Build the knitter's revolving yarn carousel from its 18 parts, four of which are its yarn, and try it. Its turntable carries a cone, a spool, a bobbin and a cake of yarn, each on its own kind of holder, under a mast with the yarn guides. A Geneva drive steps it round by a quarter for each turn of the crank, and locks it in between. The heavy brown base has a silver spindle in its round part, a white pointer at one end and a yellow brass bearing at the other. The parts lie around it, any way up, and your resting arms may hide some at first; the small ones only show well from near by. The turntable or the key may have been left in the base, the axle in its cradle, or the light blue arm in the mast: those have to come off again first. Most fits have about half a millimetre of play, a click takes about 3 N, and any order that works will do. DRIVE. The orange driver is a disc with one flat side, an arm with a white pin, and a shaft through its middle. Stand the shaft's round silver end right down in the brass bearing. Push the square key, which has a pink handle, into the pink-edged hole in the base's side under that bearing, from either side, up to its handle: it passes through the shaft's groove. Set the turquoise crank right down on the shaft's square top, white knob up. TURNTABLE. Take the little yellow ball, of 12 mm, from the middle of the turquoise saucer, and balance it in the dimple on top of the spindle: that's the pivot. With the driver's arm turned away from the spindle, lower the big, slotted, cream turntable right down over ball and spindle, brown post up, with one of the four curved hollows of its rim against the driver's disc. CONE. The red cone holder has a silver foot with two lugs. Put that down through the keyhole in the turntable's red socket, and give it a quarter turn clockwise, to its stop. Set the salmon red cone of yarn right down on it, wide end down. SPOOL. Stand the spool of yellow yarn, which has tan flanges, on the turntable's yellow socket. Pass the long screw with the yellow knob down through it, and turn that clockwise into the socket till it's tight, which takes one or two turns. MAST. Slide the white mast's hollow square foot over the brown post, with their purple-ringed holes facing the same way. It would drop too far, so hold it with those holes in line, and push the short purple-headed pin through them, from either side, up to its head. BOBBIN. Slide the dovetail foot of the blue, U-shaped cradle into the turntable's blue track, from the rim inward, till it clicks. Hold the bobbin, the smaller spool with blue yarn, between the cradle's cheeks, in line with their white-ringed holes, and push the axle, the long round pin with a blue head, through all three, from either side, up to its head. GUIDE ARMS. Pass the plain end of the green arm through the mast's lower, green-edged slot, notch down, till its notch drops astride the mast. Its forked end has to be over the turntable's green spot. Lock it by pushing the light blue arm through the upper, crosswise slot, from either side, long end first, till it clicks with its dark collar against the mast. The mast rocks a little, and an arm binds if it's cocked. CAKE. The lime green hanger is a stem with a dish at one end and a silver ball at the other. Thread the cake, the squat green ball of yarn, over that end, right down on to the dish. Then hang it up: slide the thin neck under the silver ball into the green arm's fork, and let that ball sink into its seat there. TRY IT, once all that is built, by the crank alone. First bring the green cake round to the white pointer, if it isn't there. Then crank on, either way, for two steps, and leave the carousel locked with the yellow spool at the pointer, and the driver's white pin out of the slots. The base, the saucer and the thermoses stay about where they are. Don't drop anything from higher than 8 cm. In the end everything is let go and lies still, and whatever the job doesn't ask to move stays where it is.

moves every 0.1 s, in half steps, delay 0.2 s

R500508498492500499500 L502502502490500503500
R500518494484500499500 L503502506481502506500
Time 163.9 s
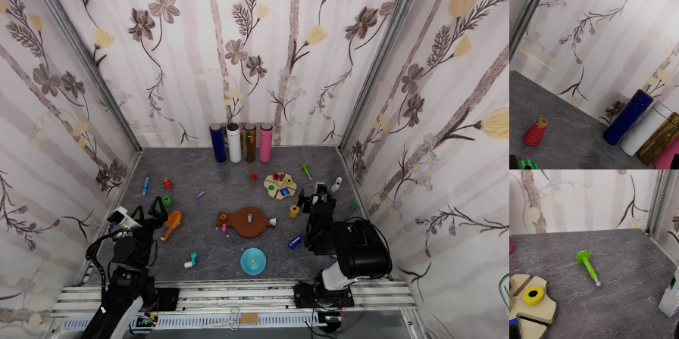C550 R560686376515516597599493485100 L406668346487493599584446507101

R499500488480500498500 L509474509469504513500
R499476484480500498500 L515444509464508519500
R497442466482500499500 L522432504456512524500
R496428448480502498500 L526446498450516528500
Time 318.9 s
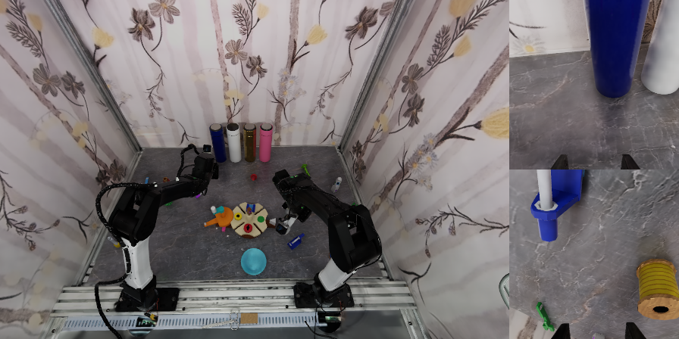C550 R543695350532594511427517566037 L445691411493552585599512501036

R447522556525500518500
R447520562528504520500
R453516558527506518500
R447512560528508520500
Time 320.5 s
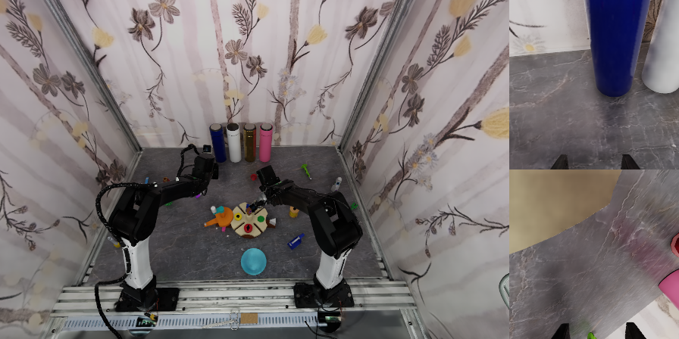C550 R514701384500580559436454562037 L445691411493552585599513501036

R441484539522502526500
R449482538522502524500
R457488537518500522500
R463488533515500517500
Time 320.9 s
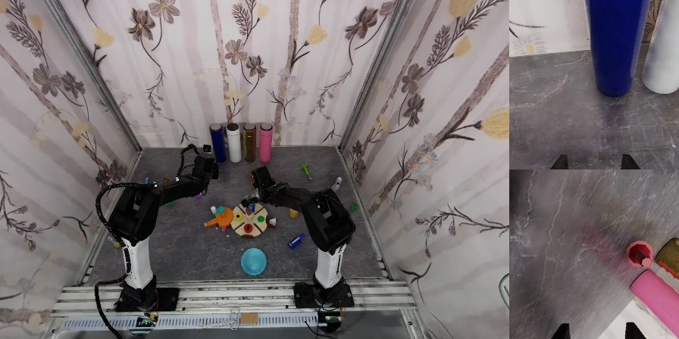C550 R505701390491573568442441556037 L445691411493552585599513501036

R467492531513500515500
R472492528511500513500
R472488526511500513500
R472482526511500513500
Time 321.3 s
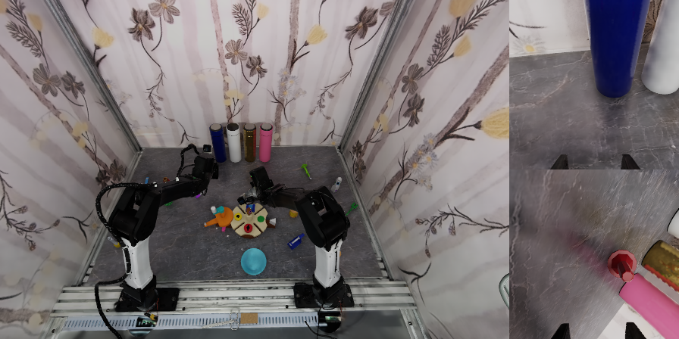C550 R502703394488569572446435553037 L445691411493552585599513501036

R470482528511500513500
R470482528511500511500
R474480524509500511500
R478476518507500509500
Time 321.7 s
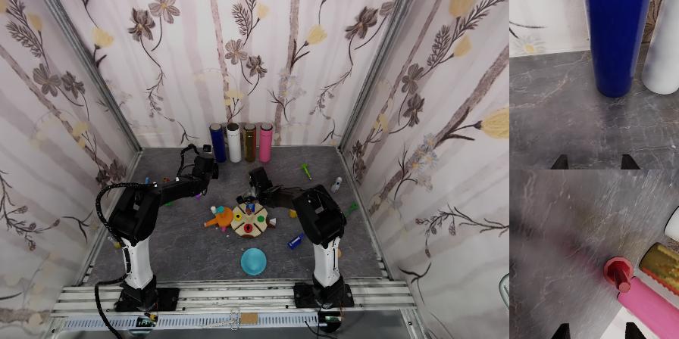C550 R500704396486567573448432552037 L445691411493552585599513501036

R481474514507500509500
R483474515507498507500
R483476513505498506500
R483478513505498506500
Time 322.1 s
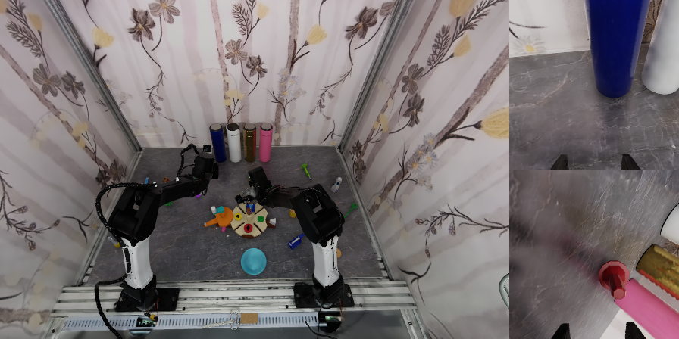C550 R499704397485566574449431551037 L445691411493552585599513501036

R485480511506500504500
R492488505
R496496502
hold
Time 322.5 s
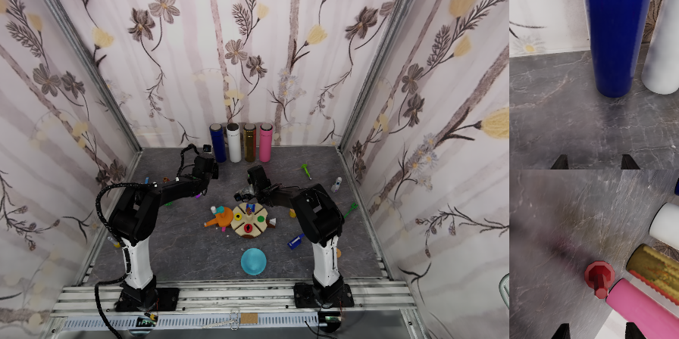C550 R497702398483564575451428549037 L445691411493552585599513501036

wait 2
R502498500502508504500
R502496498503514508500
R503494492507526517500
R505492488508536521500
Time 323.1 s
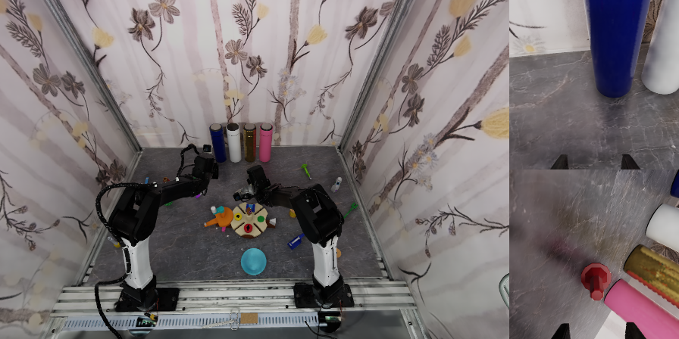C550 R497701398483563576452427550037 L445691411493552585599513501036

R509502491508534519500
R514512497505530514500
R518518505505524512500
R517524507503522508500
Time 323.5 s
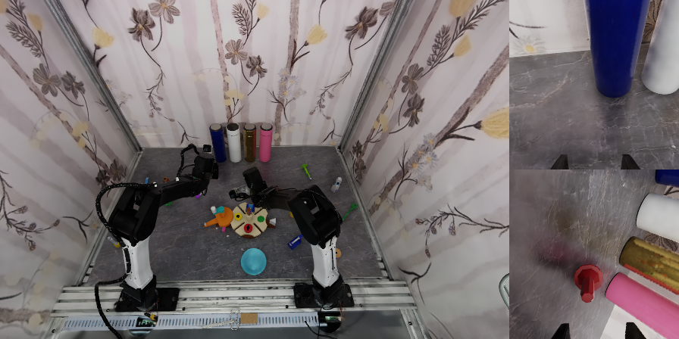C550 R494700398486558580466421552037 L445691411493552585599513501036

R516522503502516504500
R514516499500512502500
R510508497502508500500
R508504497
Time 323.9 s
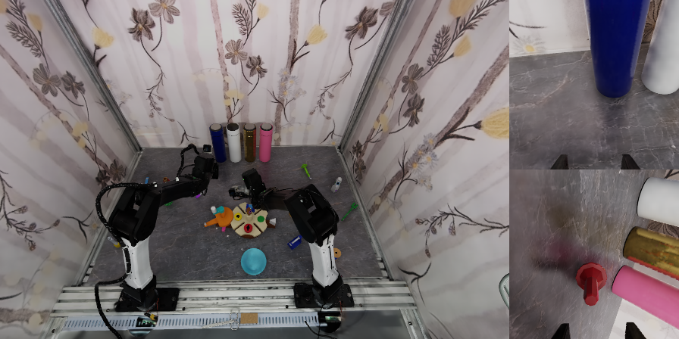C550 R495702399491557582474419553037 L445691411493552585599513501036

R508506497
R508508495
R508510495
R509512493
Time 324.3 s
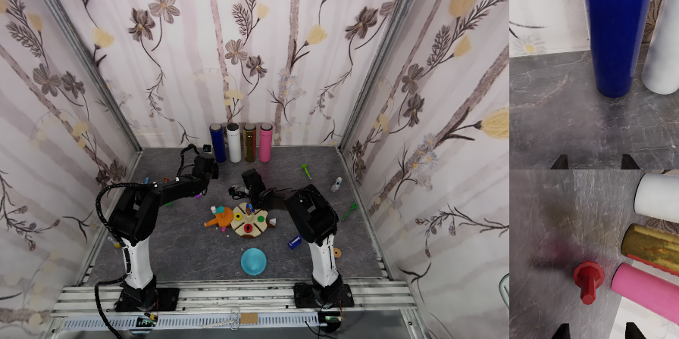C550 R495701400492556583476418552037 L445691411493552585599513501036

R506510495
R502506496
hold
hold
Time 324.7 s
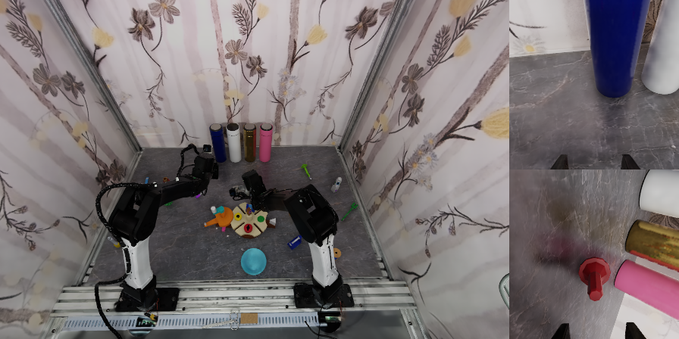C550 R496702399493556583476419553037 L445691411493552585599513501036

hold
R502500498496494496500
R504498494495488490500
R505492488492474481500
R505486482488462475500
R507484491490464477500
R506476500493468483500
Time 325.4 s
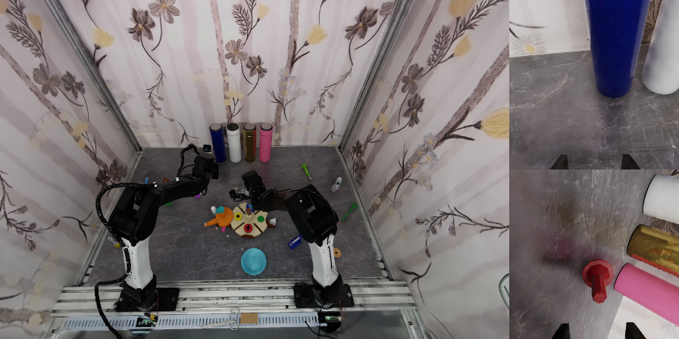C550 R496704398491558581469421553037 L445691411493552585599513501036

R501476510495472488500
R497476510497476492500
R493470509500484496500
R491468507502488498500
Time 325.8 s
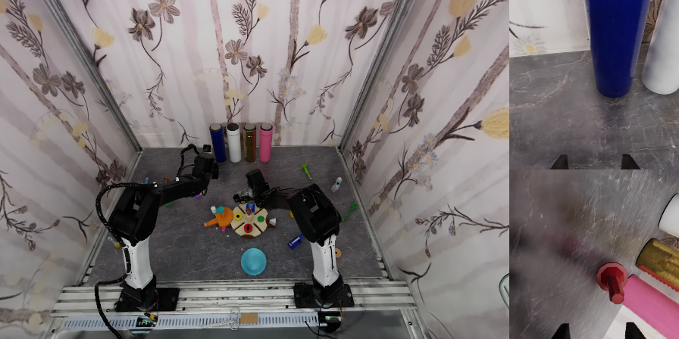C550 R498705398487563577455428552037 L445691411493552585599513501036

R491470507502492500500
R493468507502494502500
R493468507502494502500
R495470508
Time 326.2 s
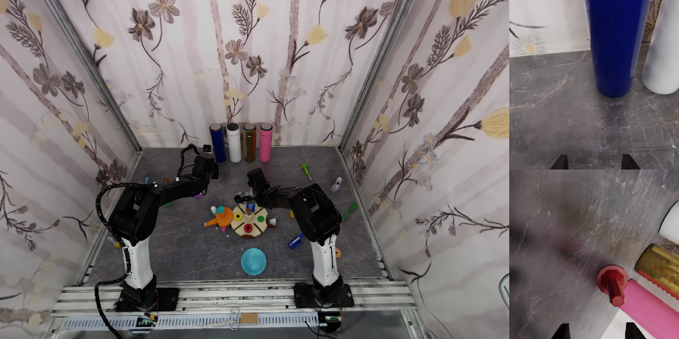C550 R498705398486564576451429551037 L445691411493552585599513501036

R500474506
R500480504
R500488502
hold
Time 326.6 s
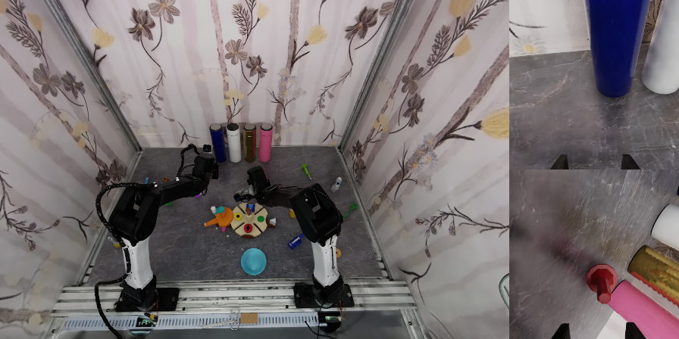C550 R497703399484564575451429550037 L445691411493552585599513501036

hold
hold
R514498501498504498500
R528492502496506498500
R554476506496512498500
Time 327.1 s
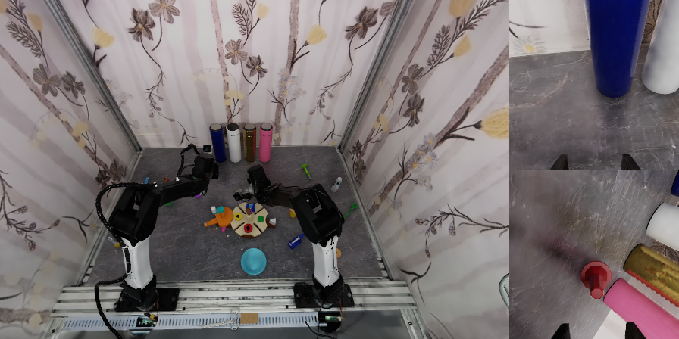C550 R497701399483563576451428549037 L445691411493552585599513501036

R569460512496516498500
R567458512498516500500
R567458510498516500500 L510502495498504504500
R570464506498516498500 L523502492495506510500
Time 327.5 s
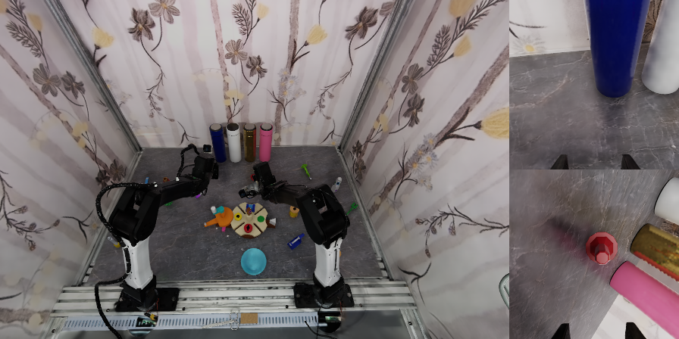C550 R505698400488565575453429553037 L445691411493552585599513501036

R568468504496516498500 L531504489495508512500
R572464504498516500500 L552502482495514518500
R574460502500516500500 L571502472492520523500
R570462500500516500500 L577502470492522525500
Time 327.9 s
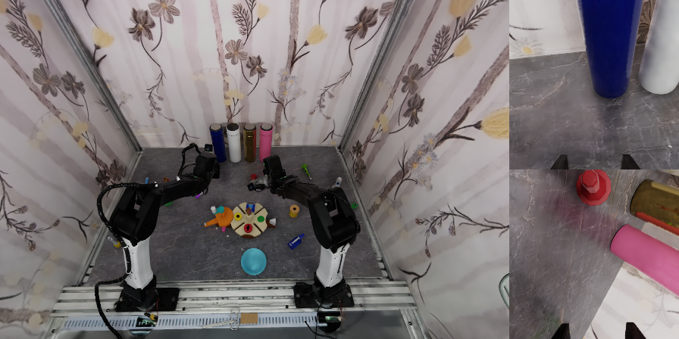C550 R516691402495565576458429557037 L447690411493553585599514499036

R572468498500518500500 L579500468494522526500
R575476496500518500500 L575504468496522526500
R577482496500518500500 L571508468496522526500
R581494495502520500500 L573514466498522526500
